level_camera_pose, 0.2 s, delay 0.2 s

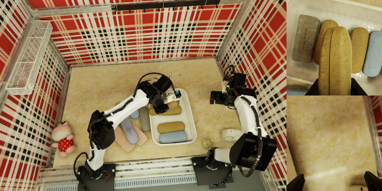R 406 809 441, 6 92 39, 99 0 -15, 92. L 90 806 399, 35 93 12, 28 2 -96, 45. Camera 977, -2 86 51, 100 2 0
R602702360506592539599500485092 L522701350535593512528502404045

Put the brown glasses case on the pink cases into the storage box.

L532705350536593503511499401000
